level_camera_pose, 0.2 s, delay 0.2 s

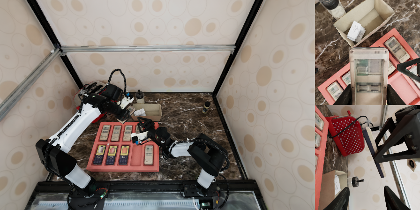R -102 682 442, -72 -3 69, 14 -98 11, 55. L -183 647 470, 28 89 36, 79 0 -62, 48. Camera 885, 0 77 64, 100 0 0
R474671360428497569514402511055 L454662367528589536579500438048

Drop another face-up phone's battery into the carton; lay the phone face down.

R480676369429496571541416537056 L455663366527589537581500442037
